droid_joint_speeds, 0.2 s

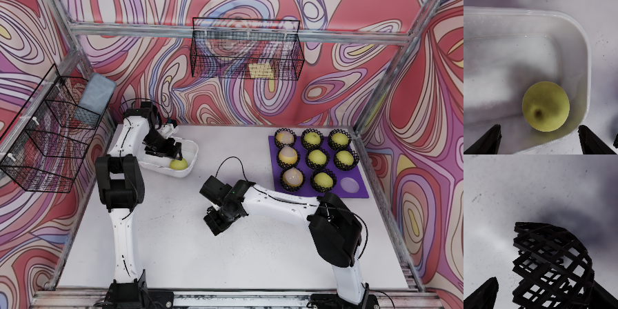R joints 57 117 89 -47 4 17, 251 64 62, 20 17 -97, 65 -76 0, 88. L joints 3 134 124 -72 18 21, 489 273 96, 14 -31 -94, -34 -91 25, 80. Camera -121 54 886, 62 -2 -78, 1 -100 3

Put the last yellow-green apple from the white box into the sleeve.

[0.00, 0.00, 0.01, -0.01, 0.00, -0.01, 0.08, 0.00, 0.00, 0.00, 0.00, 0.00, 0.00, 0.16]
